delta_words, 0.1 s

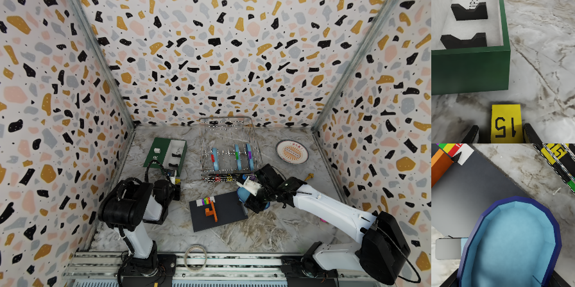R 160 764 337, -37 90 24, 57 2 82, 69. L -188 857 454, 14 54 83, 99 0 -16, 38. Camera 870, 1 77 64, 100 -2 0

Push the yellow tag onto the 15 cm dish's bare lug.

R right 5 down 2 tipaway 1 cw 1 close 13 L right 3 up 1 away 5 cw 1 open 1
